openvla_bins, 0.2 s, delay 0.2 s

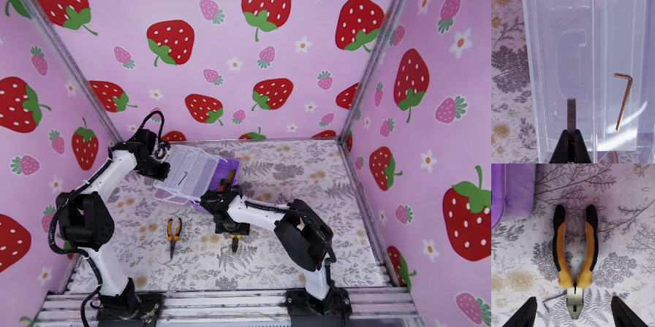R -42 244 873, 5 48 88, 100 4 -7, 73. L -326 49 943, 12 36 92, 96 20 -21, 6. Camera 900, -3 -63 -78

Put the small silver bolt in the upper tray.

128 128 128 128 128 128 203 128 131 132 129 128 128 0
